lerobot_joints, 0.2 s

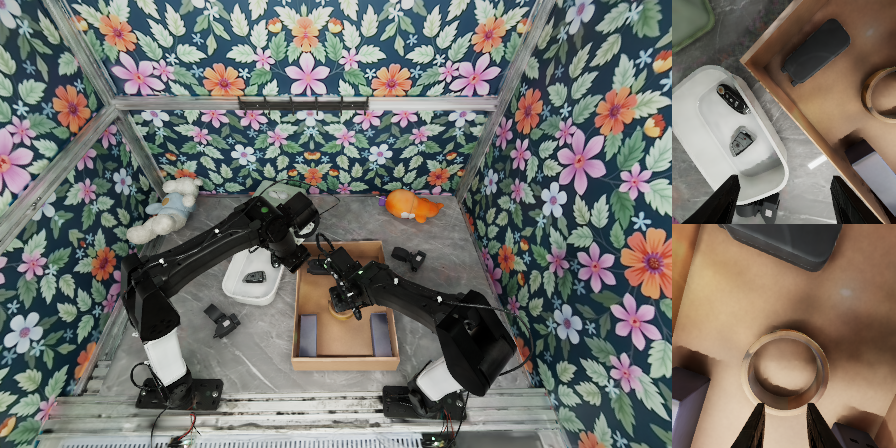R joints 44 84 52 -39 5 20, 237 -104 76, 29 15 -95, 39 -92 -3, 30. L joints -46 105 103 -74 -10 -4, 298 46 192, 29 -4 -95, -62 -76 -16, 68. Camera -157 -83 882, 64 1 -77, 3 -100 1
{"right_j1.pos": 43.6, "right_j2.pos": 83.8, "right_j3.pos": 52.2, "right_j4.pos": -39.5, "right_j5.pos": 5.3, "right_j6.pos": 19.9, "right_grip.pos": 32, "left_j1.pos": -46.2, "left_j2.pos": 105.0, "left_j3.pos": 102.9, "left_j4.pos": -74.1, "left_j5.pos": -10.5, "left_j6.pos": -3.9, "left_grip.pos": 73}

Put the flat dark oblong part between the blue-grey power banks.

{"right_j1.pos": 37.6, "right_j2.pos": 77.7, "right_j3.pos": 55.3, "right_j4.pos": -47.3, "right_j5.pos": 6.0, "right_j6.pos": 22.6, "right_grip.pos": 33, "left_j1.pos": -46.9, "left_j2.pos": 111.3, "left_j3.pos": 109.4, "left_j4.pos": -75.3, "left_j5.pos": -10.2, "left_j6.pos": 6.2, "left_grip.pos": 73}
